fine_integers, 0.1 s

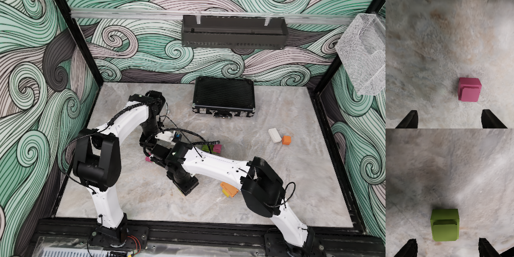R 184 90 49, -1 -1 -100, -69 -72 1, 60. L 338 219 84, -1 1 -100, -99 15 1, 60. Camera -101 34 873, 55 4 -83, 5 -100 -1
18370,9017,4854,29030,-11670,-67,5998,33846,21882,8392,20480,-23746,-224,6011

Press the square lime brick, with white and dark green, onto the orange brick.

18410,9143,3864,29047,-11617,-71,6014,33846,21882,8392,20493,-23729,-251,6050
